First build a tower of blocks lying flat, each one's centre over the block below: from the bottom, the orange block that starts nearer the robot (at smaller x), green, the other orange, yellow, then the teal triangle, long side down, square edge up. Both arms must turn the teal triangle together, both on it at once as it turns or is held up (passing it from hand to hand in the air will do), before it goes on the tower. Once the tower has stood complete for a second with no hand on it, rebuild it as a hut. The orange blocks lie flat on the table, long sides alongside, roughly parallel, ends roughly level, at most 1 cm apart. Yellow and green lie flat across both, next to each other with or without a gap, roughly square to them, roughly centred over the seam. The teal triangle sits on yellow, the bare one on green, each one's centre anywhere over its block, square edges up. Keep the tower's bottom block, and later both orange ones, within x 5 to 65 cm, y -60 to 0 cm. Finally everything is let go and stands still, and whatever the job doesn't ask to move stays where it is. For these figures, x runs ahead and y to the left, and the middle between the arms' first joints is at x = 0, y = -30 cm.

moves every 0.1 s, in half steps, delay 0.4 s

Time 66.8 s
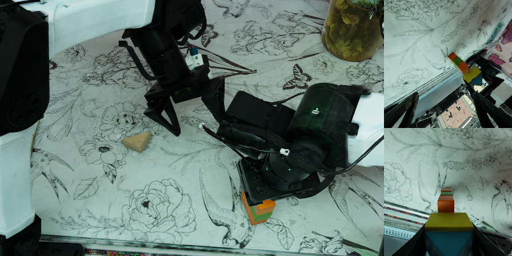C557 R532652321498598520597498524059 L505644343541578453582445481093

R561502518496488501490 L521518498537524497500
R559502520496490501490 L518516498535522498500
R561500524500490503490 L524512493537524497500
R561502524500486503490 L524512493541526496500
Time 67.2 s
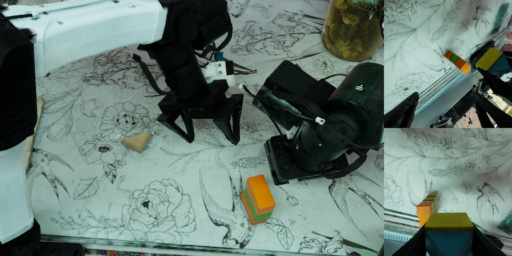C557 R542649326498598522598498521059 L510644337537584460576448461093

R551504520500488503490 L521512498535522496500
R552502527501488504490 L525512497538524496500
R554502531503486506490 L531512497542526494500
R540500525503488506490 L524514501535522496500
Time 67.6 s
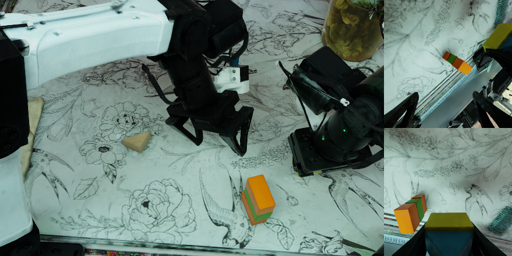C557 R554651330499598520598497519059 L512644333534589468570454445093

R540500525504486504490 L528510497540524494500
R540502528503484506490 L533510498544526493500
R531502522503488506490 L525510506537520494500
R528504522503488506490 L531508500538524493500
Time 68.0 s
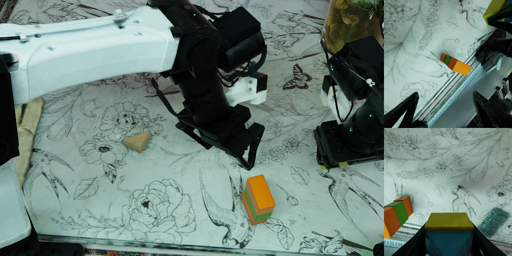C557 R566652335500598519599497517059 L516644328532592476560461430093

R523502523503486506490 L534508500542526491500
R518502518503490506490 L528510506537520494500
R514500517503492506490 L533510501537520491500
R506496517506490506490 L533510507537518491500
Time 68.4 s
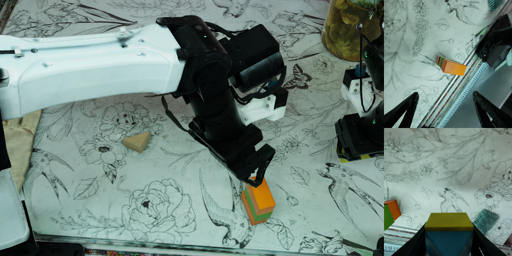C557 R572653338500598519598497520059 L520644324531594484550469419093

R507496516504492507490 L531510506537520491500
R503496514504494504490 L527506510530514493500
R499494513504496504490 L524506513528512491500
R497492511506496506490 L521510515525510491500
